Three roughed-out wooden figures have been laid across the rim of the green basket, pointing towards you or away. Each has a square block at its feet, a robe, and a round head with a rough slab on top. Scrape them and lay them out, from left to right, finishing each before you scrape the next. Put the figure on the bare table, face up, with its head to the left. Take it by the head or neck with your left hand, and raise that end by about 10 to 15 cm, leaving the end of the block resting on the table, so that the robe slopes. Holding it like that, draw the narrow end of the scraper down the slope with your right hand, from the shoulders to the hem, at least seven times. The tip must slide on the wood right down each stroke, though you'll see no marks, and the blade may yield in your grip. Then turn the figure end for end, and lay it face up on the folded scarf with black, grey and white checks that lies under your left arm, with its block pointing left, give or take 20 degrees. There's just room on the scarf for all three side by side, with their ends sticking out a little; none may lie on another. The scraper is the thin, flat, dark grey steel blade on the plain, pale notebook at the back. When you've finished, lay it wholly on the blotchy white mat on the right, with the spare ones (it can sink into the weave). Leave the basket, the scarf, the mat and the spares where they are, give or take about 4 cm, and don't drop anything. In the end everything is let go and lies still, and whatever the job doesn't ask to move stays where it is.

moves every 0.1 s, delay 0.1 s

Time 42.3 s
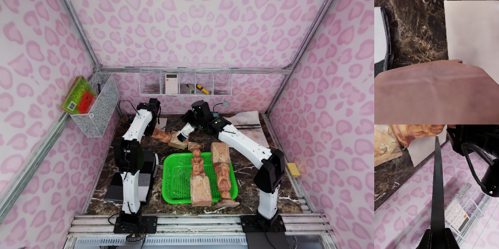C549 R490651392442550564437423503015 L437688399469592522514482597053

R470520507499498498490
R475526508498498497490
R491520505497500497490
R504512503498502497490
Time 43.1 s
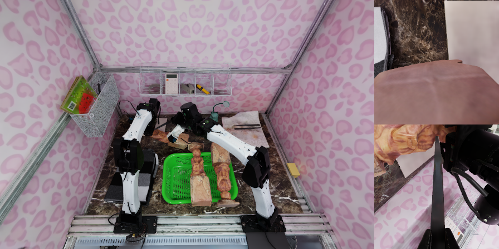C549 R481658394439551561437423501015 L437688399469592522514482597053

R547523496492507491490
R545524496492507491490
R541524495492506491490
R538524494493506491490
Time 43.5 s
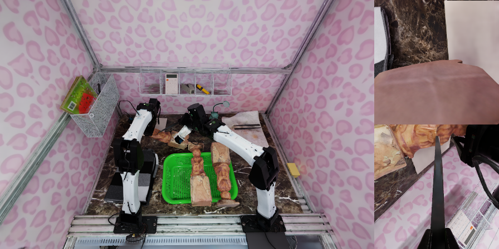C549 R490661394443554561435424507015 L437689399469593522514482597053

R536507491496505493490
R535490487499505496490
R513477488502501499490
R490465493505499503490
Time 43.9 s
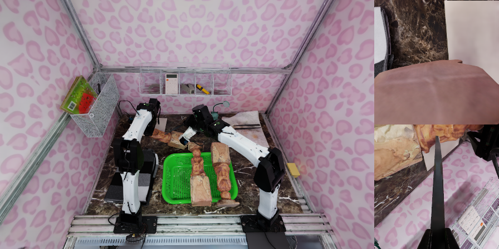C549 R496662393446557562433427510015 L437689399469593522514482597053

R473467499506497504490
R462477502506496504490
R463498503502496501490
R470520507499498497490
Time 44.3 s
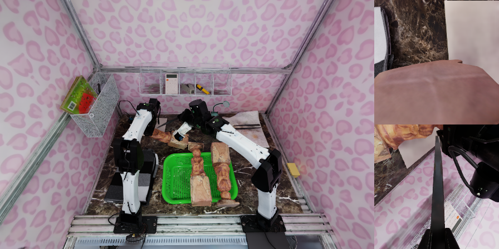C549 R484650392439548563438421500015 L437689399469593522514482597053

R476528509497499496490
R492522506497501496490
R506515502497502496490
R522510499497504496490
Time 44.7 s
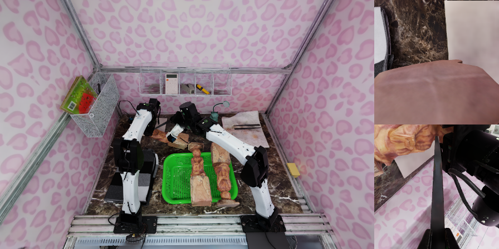C549 R477656394438550561437423500015 L437689399469593521514482597053

R532514498495505495490
R540518496494506493490
R547520496493507492490
R547522496492507491490
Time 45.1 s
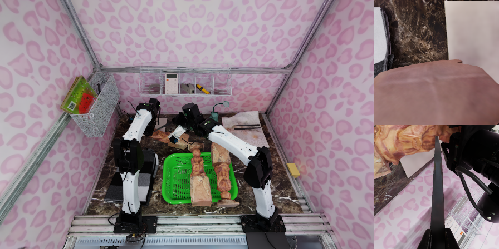C549 R483659394440552561436423503015 L437689399469593521514482597053

R546524496492507491490
R541523495493506491490
R538523494493506491490
R536507491496505493490
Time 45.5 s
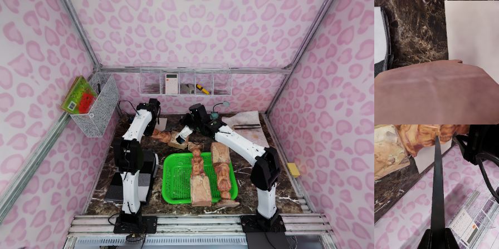C549 R491661394443555561435424508015 L437689399469593521514482597053

R535489487499505496490
R519479484501502498490
R501470485504499501490
R493474489504499502490
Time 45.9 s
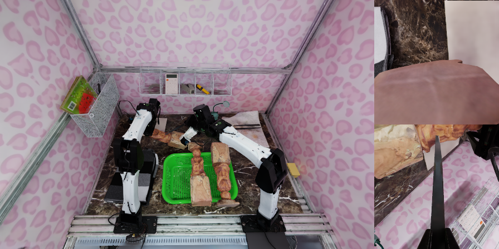C549 R496661392446557562433426510015 L437689399469593521514482597053

R492481491503499501490
R495488493502499500490
R498493496
R499496497
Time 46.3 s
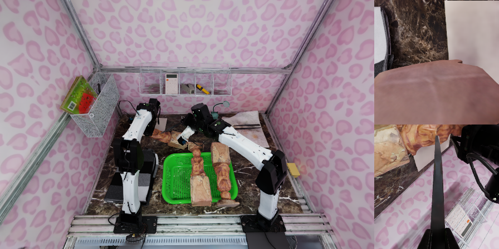C549 R492655389443553562435424505015 L437689399469593521514482597053

R497498497500500499490
R497501498
R500504499
R502505500
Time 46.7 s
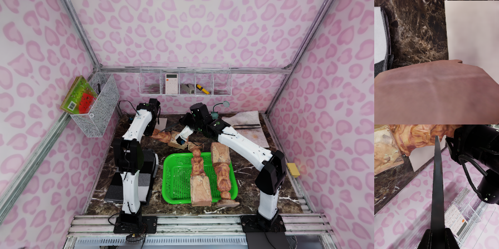C549 R490653389441552562436424503015 L437689399469593521514482597053

R503504499
R503503499
R503503499
R504503500
R504503500
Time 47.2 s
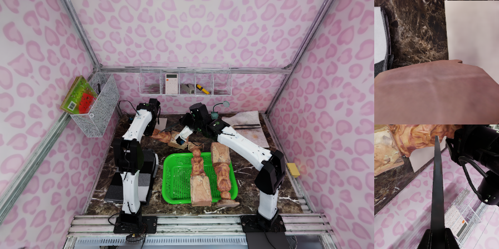C549 R490654389441552562435424503015 L437689399469593521514482597053

R503503500
R502502500
hold
hold
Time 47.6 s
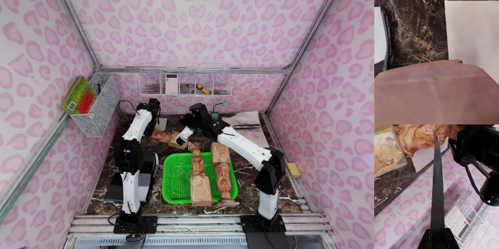C549 R490654388442554561434425504015 L437689399469593521514482597053

hold
hold
R493496508502500501490
R486493517504501503490
R479493519504500503490
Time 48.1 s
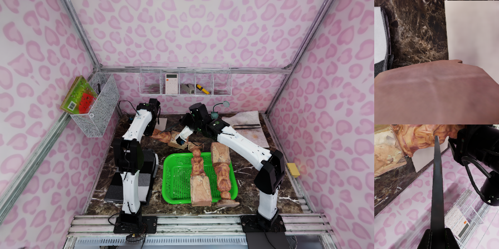C549 R489654389442553562435425504015 L437689399469593521514482597053

R475497517503499503490
R473507512502498502490
R473515508500497500490
R486517504
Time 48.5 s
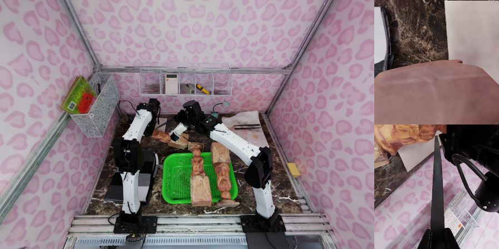C549 R481656395441551563436423502015 L437689399469593521514482597053

R499512503499500499490
R515511499497502497490
R526514498496503496490
R535518495495504495490
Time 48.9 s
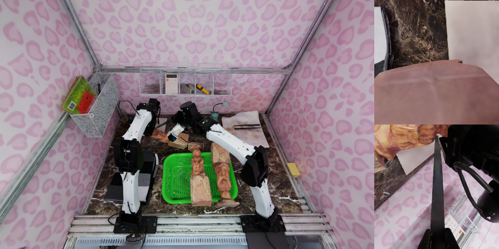C549 R479657396441550563436423501015 L437689399469593521514482597053

R542521494493504493490
R542523494492505493490
R539524494493504492490
R535523492493503492490
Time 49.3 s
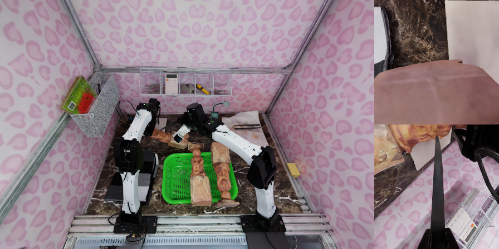C549 R489660396445553564435424508015 L437689399469593521514482597053

R531524492493502492490
R529506488496501495490
R527487484500501498490
R505474486503498500490
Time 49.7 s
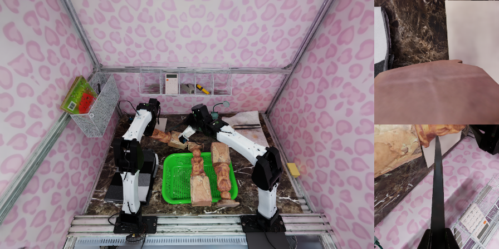C549 R496664395449558564433427513015 L437689399469593521514482597053

R483460491507495504490
R467465499508494505490
R456477501507493505490
R457497503504494502490
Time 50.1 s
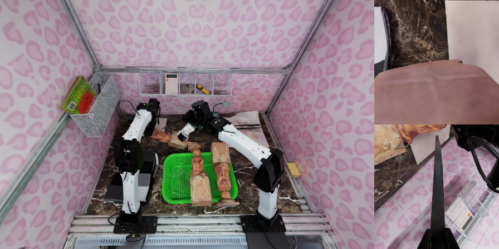C549 R491652394444551565436423505015 L437689399469593521514482597053

R464516507500495499490
R471522509499496498490
R489517506499498498490
R502512502499500498490
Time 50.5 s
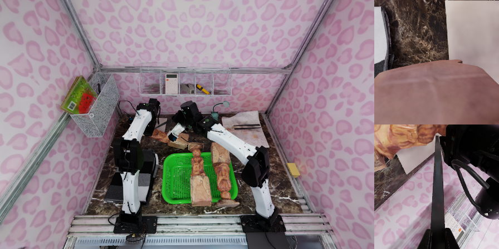C549 R479656396441551563436423502015 L437689399469593521514482597053

R517510497498501497490
R527513496496503496490
R536517494495503494490
R541519493493504493490
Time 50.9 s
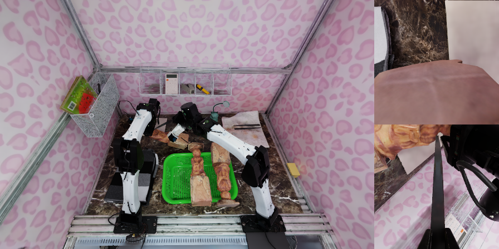C549 R482658396442551564436423503015 L437689399469593521514482598053

R541521493493504493490
R539523492493504492490
R534522491493503492490
R530522491493502493490
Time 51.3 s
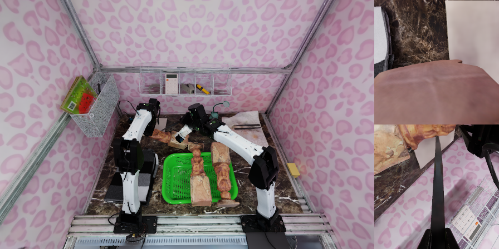C549 R492662397447555565434425510015 L437689399469593521513482598053

R526502487497500496490
R524480482500500500490
R502466483504496502490
R482460488506494504490
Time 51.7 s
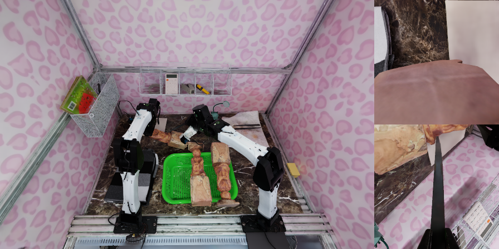C549 R498663395451558565432428513015 L437689399469593521514482598053

R464467496507493505490
R454478499506492505490
R457497503503493503490
R465516506500495500490
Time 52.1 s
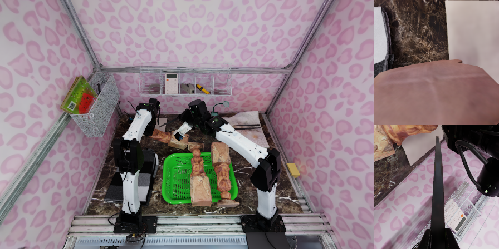C549 R487651394443550566437423503015 L437689399469593521514482597053

R471523507499496499490
R486518504499497498490
R499510501499499499490
R514508498497500498490
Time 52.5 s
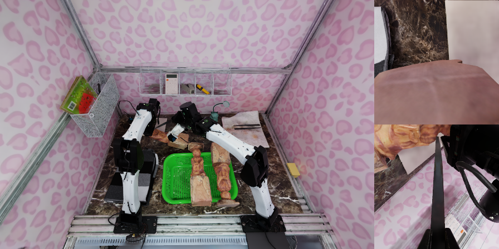C549 R479657396442551563436424502015 L437689399469593521514482597053

R525512497496501496490
R533515494495502495490
R540518492493503494490
R539520491493503493490
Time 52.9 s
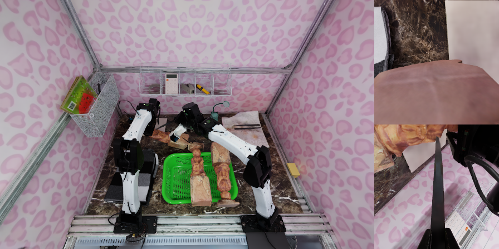C549 R486660397445553564435424506015 L437689399469593521514482597053

R537522491493502493490
R532520491494502494490
R528518490494501494490
R524496485497500498490
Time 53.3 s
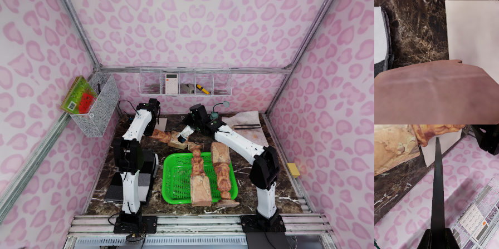C549 R496665397451558565432428513015 L437689399469593521514482597053

R521475481501499501490
R508469479502497502490
R492466480504494503490
R485475485504494503490
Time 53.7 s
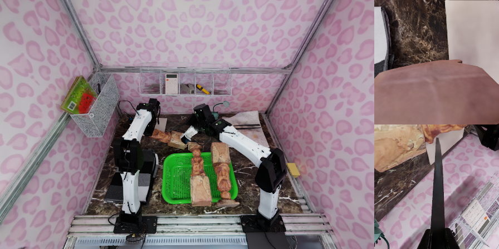C549 R498660394450557565433427512015 L437689399469593521514482597053

R484481487503494502490
R488487491502495502490
R491490494502496502490
R491494495501497501490
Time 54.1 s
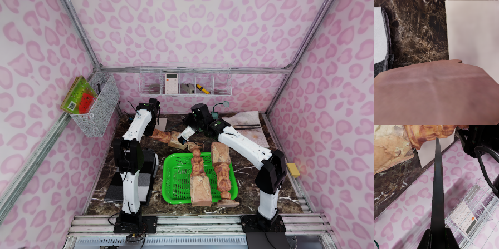C549 R494656391447555564433426508015 L437689399469593521514482597053

R489496495501496501490
R489496495501496501490
R493498497501497501490
R495499498
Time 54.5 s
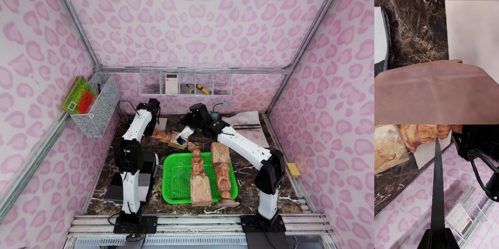C549 R492655390445554564434425506015 L437689399469593521514482597053

R496499499
R496499499
R496499499
R496499499
R496499499
R497499499
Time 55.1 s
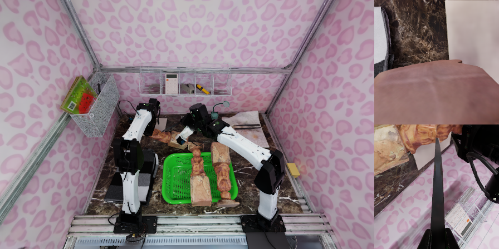C549 R491655390444554563434425506015 L437689399469593521514482597053

R498499500
hold
hold
hold
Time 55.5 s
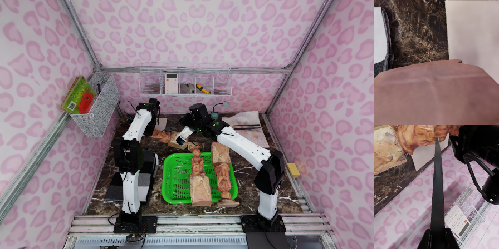C549 R490655390443553563434425504015 L437689399469593521514482597053

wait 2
R493498505500500501490
R486494509500499502490
R478493512501498503490
R475494509501498502490
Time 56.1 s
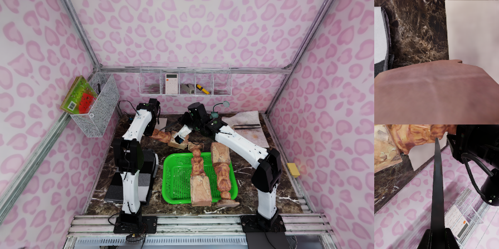C549 R487654392442552563435424503015 L437689399469593521514482597053

R475507506499498500490
R475517504498498499490
R489520502496499498490
R503516501496501497490
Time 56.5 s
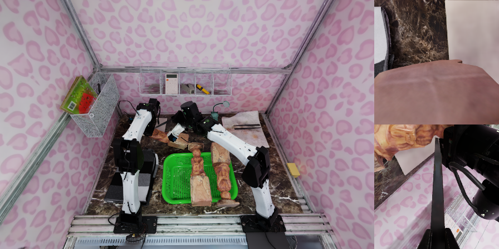C549 R479656395440550562437423500015 L437689399469593521514482597053

R518512498495502496490
R529515497494504495490
R537519494493505494490
R545522494491506492490
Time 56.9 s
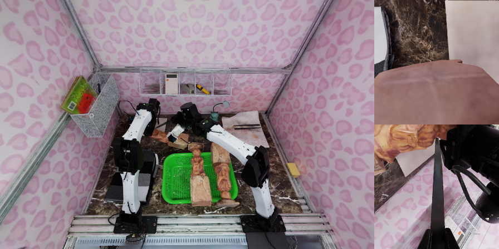C549 R480658395440550562437422501015 L437689399469593521514482597053

R545524494491506491490
R543526493491506491490
R538525491491505491490
R535525491491504491490
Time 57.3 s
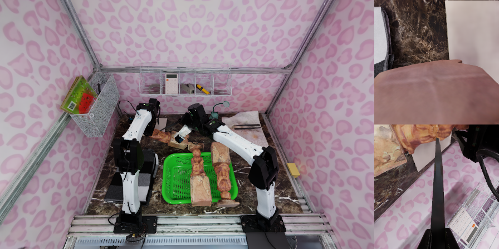C549 R490661395444554563436424508015 L437689399469593521514483597053

R533508488494503493490
R532491484497503495490
R509477485501500498490
R487465490505497502490
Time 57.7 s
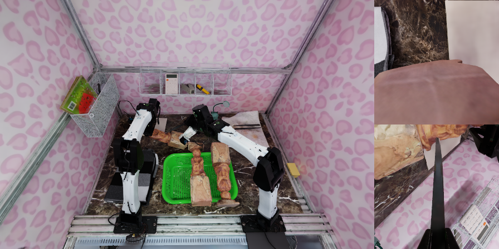C549 R496663394447558562433427512015 L437689399469593521514483597053

R470465497507496504490
R460473501506495505490
R461493504503496502490
R469514507500497499490
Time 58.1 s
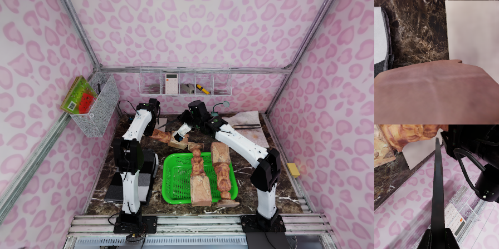C549 R484652393440550563437422501015 L437689399469593521514483597053

R475522508498498497490
R491517505498500497490
R504509502498502498490
R519511497496503496490
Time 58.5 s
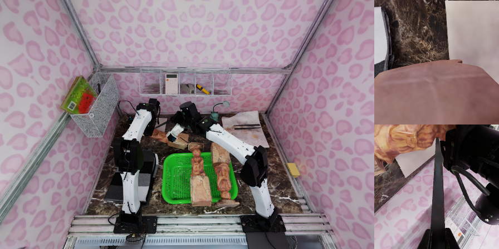C549 R478657395439550561437423501015 L437689399469593521514483598053

R529515496495504495490
R538518494493505493490
R545521493492506491490
R545523494491506491490
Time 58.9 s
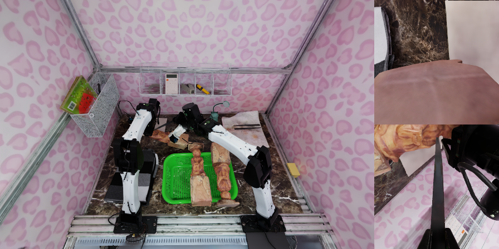C549 R484659395441551562437423504015 L437689399469593521514483598053

R544526493491506490490
R539525492492505491490
R535525491492504491490
R533508487495504493490
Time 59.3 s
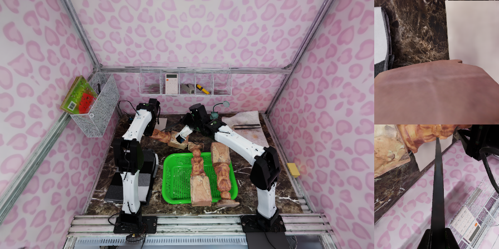C549 R491662395444554563436424509015 L437689399469593521514483598053

R532490485498503495490
R510477486501500498490
R488465491504498502490
R471466498506496504490
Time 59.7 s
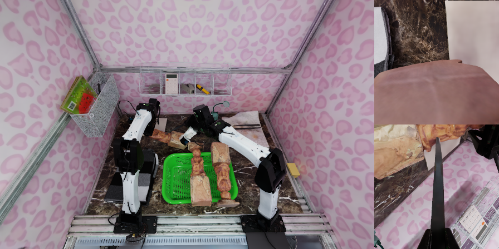C549 R495660393446557562434426510015 L437689399469593521514483598053

R460474501506495504490
R461494503503496501490
R469515507500497498490
R476523508498499497490
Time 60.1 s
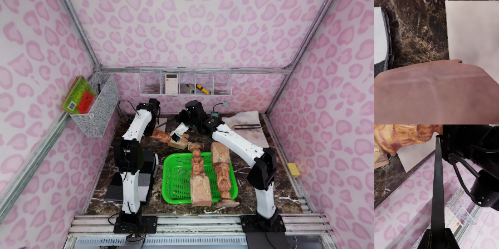C549 R482653393439549562438422501015 L437689399469593521514483598053

R493519506498501497490
R505511503498502497490
R519511499496503496490
R529515498495505494490
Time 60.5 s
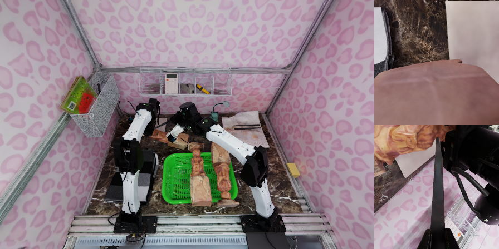C549 R478657395439550561437422500015 L437689399469593521514483598053

R538518495493505493490
R545521494492506492490
R547524494491507491490
R544526494491506490490
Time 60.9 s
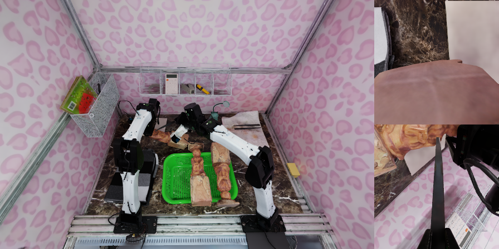C549 R486660395442553562436423506015 L437689399469593521514483598053

R538525493492505490490
R535525492492505490490
R534508487495504493490
R533491484498503495490
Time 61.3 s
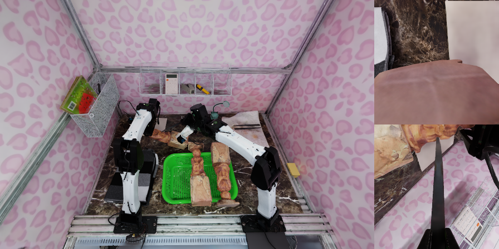C549 R492662395445555562435424510015 L437689399469593521514483598053

R536478482500504497490
R537465484503504500490
R538465487504505501490
R535472490503505501490
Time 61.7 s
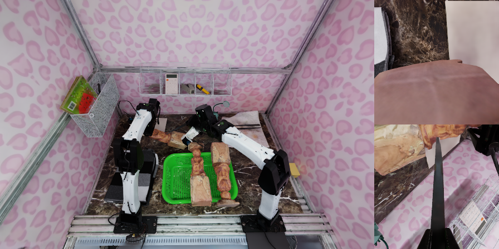C549 R500659391447557563434426511015 L437689399469593521514483598053

R530483491501505500490
R525491492500504499490
R522493493500504499490
R521491493500504499490
